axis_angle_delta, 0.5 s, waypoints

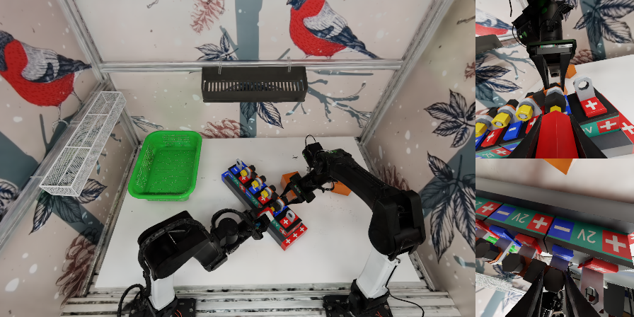R 315 -103 141, -12 64 -76, -76 -55 -35, 26. L 270 -39 137, 60 -80 -3, -73 -53 -42, 32. Camera -111 72 887, 64 -1 -77, -2 -100 0

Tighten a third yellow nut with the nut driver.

right position: 0.0 -0.1 -0.3; rotation: -0.89 0.43 0.16 0.6; gripper: 0.0
left position: 0.4 -0.3 0.1; rotation: 0.59 -0.81 -0.01 30.6; gripper: 0.0
